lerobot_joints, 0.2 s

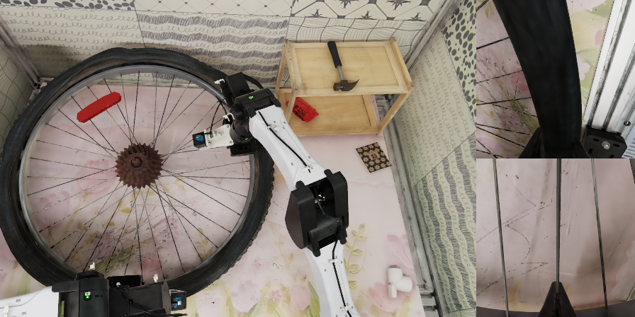R joints 27 136 130 -69 -3 -78, 465 -67 103, 19 16 -97, 95 21 22, 3. L joints -77 68 49 -66 -14 9, 81 128 111, 22 -2 -97, -97 -8 -22, 28. Camera 5 -56 881, 48 -3 -88, 2 -100 4
{"right_j1.pos": 26.8, "right_j2.pos": 136.0, "right_j3.pos": 129.8, "right_j4.pos": -69.1, "right_j5.pos": -3.3, "right_j6.pos": -78.1, "right_grip.pos": 3, "left_j1.pos": -77.2, "left_j2.pos": 68.2, "left_j3.pos": 48.6, "left_j4.pos": -66.3, "left_j5.pos": -14.3, "left_j6.pos": 8.7, "left_grip.pos": 30}

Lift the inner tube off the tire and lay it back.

{"right_j1.pos": 27.0, "right_j2.pos": 136.3, "right_j3.pos": 130.6, "right_j4.pos": -69.2, "right_j5.pos": -3.3, "right_j6.pos": -78.5, "right_grip.pos": 0, "left_j1.pos": -76.3, "left_j2.pos": 68.6, "left_j3.pos": 42.3, "left_j4.pos": -59.4, "left_j5.pos": -14.6, "left_j6.pos": 9.6, "left_grip.pos": 25}
